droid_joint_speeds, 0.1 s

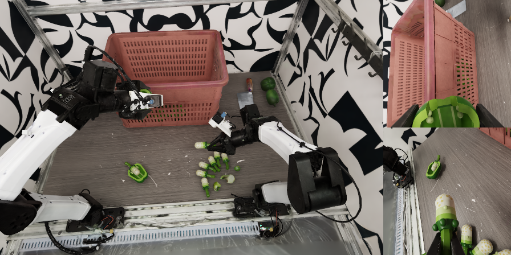R joints 8 71 39 -42 -59 -37, 199 -133 145, 3 87 -50, 82 -31 -49, 11. L joints -35 73 84 -46 4 68, 281 75 338, 57 -54 -61, -71 5 -70, 66. Camera -186 -45 841, 57 -3 -82, -7 -100 -2

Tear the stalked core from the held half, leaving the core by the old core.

[-0.32, -0.07, -0.09, -0.23, 0.14, -0.62, 1.00, 0.19, 0.26, 0.57, -0.29, 0.22, -0.05, 0.33]
